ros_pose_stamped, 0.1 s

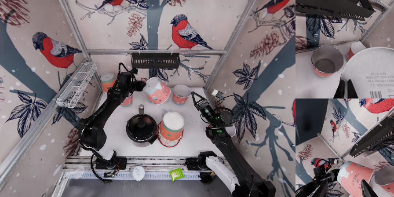R 280 -203 393, 78 52 35, 59 -42 -69, 49. L 439 87 327, 67 -65 -36, -50 -75 43, 4. Camera -152 55 849, 66 1 -75, 1 -100 0
right_pose: {position: {x: 0.2800, y: -0.2033, z: 0.3932}, orientation: {x: -0.567, y: 0.065, z: -0.624, w: 0.533}}
right_gripper: {position: 0.0490}
left_pose: {position: {x: 0.4392, y: 0.0870, z: 0.3273}, orientation: {x: 0.815, y: -0.122, z: 0.459, w: 0.332}}
left_gripper: {position: 0.0036}

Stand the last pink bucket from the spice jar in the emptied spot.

right_pose: {position: {x: 0.2799, y: -0.2033, z: 0.3929}, orientation: {x: -0.567, y: 0.064, z: -0.625, w: 0.533}}
right_gripper: {position: 0.0497}
left_pose: {position: {x: 0.4407, y: 0.0354, z: 0.3168}, orientation: {x: 0.770, y: -0.044, z: 0.408, w: 0.488}}
left_gripper: {position: 0.0012}
